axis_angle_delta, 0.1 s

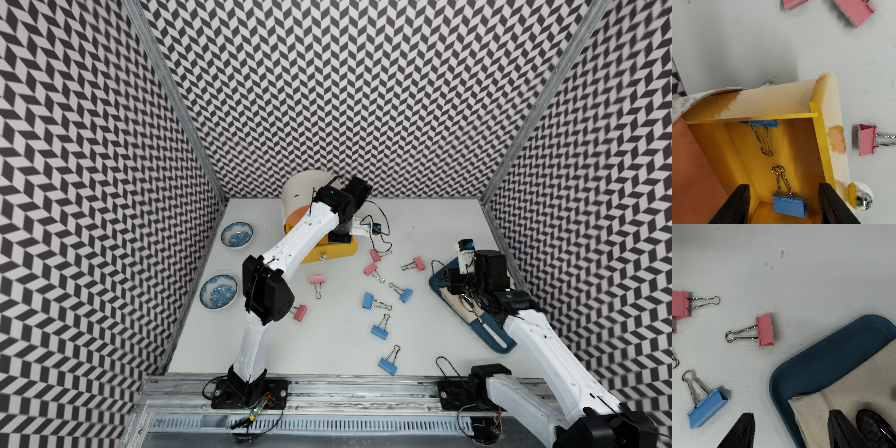R 295 -276 152, 70 7 -71, 10 -99 0, 46. L 406 61 200, 37 2 -93, -93 7 -37, 41. Camera -103 64 880, 63 1 -78, 1 -100 -1

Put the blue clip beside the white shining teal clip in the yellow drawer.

right position: 0.0 0.0 0.0; gripper: 4.6
left position: -3.4 -2.8 -0.5; rotation: -0.73 0.29 -0.61 3.3; gripper: 4.6
